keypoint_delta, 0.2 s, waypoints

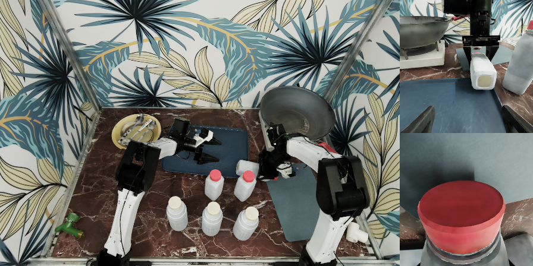R 252 848 454, -29 95 3, -17 -2 -99, 48. L 79 800 524, 97 14 -18, -18 -1 -98, 81. Camera 884, 1 79 61, 100 -1 0

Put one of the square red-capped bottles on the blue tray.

R497452502486494476503500561 L500500499500500497500500507
